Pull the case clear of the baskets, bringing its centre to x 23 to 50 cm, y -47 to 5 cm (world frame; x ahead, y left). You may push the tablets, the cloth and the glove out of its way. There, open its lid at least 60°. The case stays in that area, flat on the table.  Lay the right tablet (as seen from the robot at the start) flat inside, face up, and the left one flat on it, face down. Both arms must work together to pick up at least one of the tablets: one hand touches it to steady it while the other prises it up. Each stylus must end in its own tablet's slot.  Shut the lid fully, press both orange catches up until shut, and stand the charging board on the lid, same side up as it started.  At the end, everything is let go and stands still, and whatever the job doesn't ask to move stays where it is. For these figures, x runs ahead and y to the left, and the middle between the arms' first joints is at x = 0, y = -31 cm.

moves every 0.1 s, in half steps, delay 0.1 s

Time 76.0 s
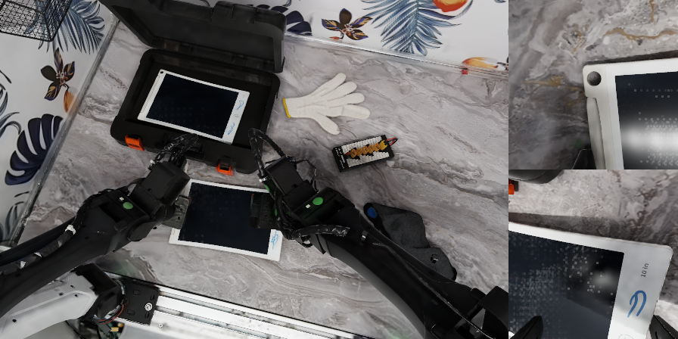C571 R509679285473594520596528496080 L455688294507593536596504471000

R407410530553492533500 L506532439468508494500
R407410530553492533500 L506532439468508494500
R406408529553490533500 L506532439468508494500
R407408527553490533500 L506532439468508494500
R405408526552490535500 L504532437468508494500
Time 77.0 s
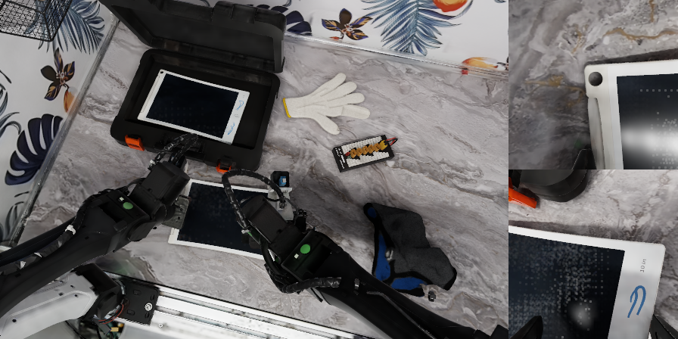C571 R508677284485586549599516501080 L455688294507593536596504471000

R410408524525518559500 L504532437468508494500
R410406524524520561500 L504532437467508495500
R405404526524518564500 L504532437467508495500
R403400526524518566500 L506532439468508494500
R398392522522508572500 L506532439468508494500
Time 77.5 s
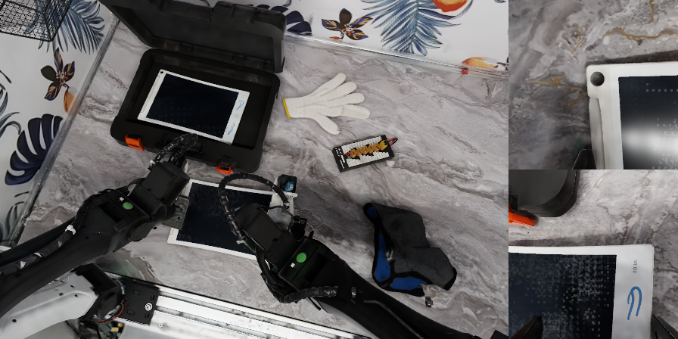C571 R508676284489583555596522486080 L455688294507593536596504471000

R398394520521500567500 L506532439468508494500
R398398520523494562500 L506532439468508494500
R395396514520488565500 L506532439468508494500
R399392512519486572500 L506532439468508494500
R399394512520484571500 L506532439468508494500
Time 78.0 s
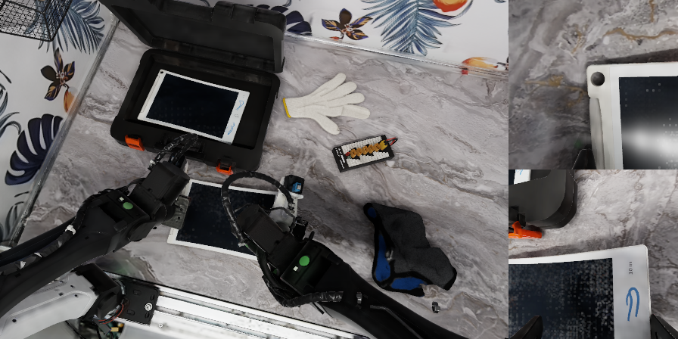C571 R508673284487581558593530479080 L455688294507593536596504471000

R403386514521482577500 L506532439468508494500
R412392513519482575500 L506532439468508494500
R421396511519484575500 L506532439468508494500
R423398512519484570500 L506532439468508494500
R429408512518486558500 L504532437468508494500
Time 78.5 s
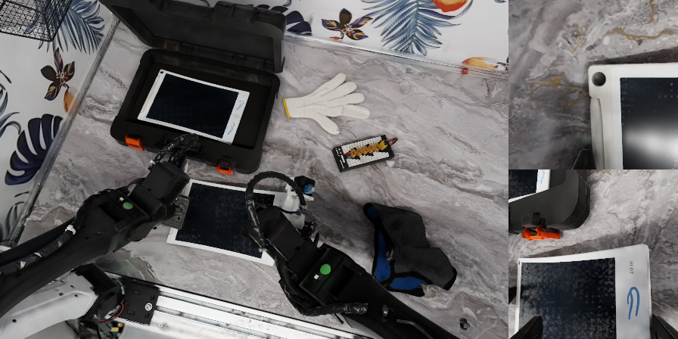C571 R508669284474576559587546480080 L455688294507593536596504471000

R434416511518488550500 L506532439468508494500
R440424511517488544500 L506532439468508494500
R445428511517490541500 L506532439468508494500
R451430513515490537500 L506532439468508494500
R451430513517490536500 L504532437468508494500
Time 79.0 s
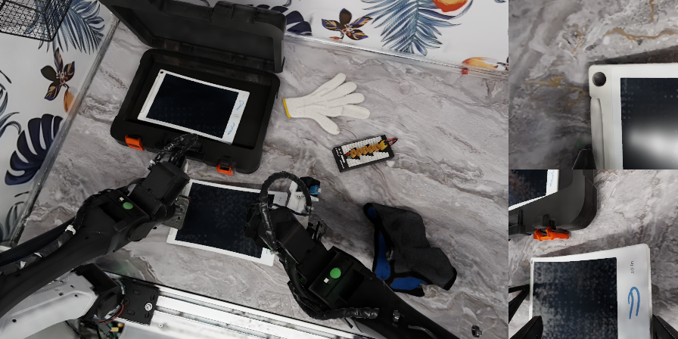C571 R507667283468574559583551480080 L455688294507593536596504471000

R451430513515490534500 L504532437468508494500
R450432512516492533500 L506532439468508494500
R451432513516492533500 L506532439468508494500
R451432513516492533500 L506532439468508494500
R451432513518492531500 L504532437468508494500
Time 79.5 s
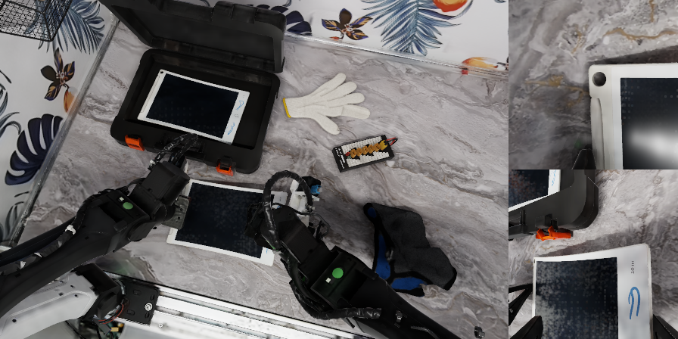C571 R507667284466574559582553481080 L455688294507593536596504471000

R454438513516492530500 L504532437468508494500
R467454511513494522500 L504532437468508494500
R483476507508498509500 L506532439468508494500
R500494506 L506532439468508494500
R510504506502504494500 L506532439468508494500
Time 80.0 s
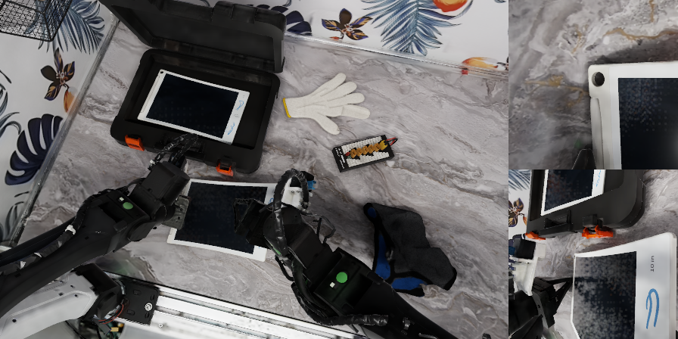C571 R499658284452563561573567489080 L455688294507593536596504471000

R513506506501506493500 L504532437468508494500
R514506505501506493500 L504532437467508495500
R514506505501506493500 L506532439468508494500
R513506503501504493500 L506532439468508494500
R510506504500504494500 L506532439468508494500
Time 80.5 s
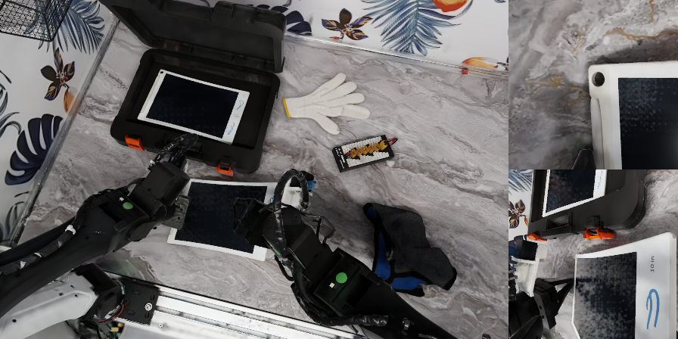C571 R500658285452562562573567489080 L455688294507593536596504471000

R507506501 L506532439468508494500
R506504500 L506532439468508494500
R503502500 L506532439468508494500
L506532439468508494500
L506532439468508494500
